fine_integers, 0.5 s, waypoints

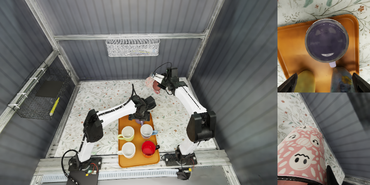R 480 -206 266, 79 29 -54, 60 -49 63, 7. L 247 -50 119, 18 1 -98, -9 -100 -3, 90. Camera -142 -37 874, 64 -2 -77, -4 -100 -1
47977,-20639,26600,21261,14384,13712,714,24707,-4971,11861,-31048,1453,-2873,9026

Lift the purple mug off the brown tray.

47977,-20639,26600,21295,14358,13726,0,29734,-5547,7119,-31166,1430,-2921,9080
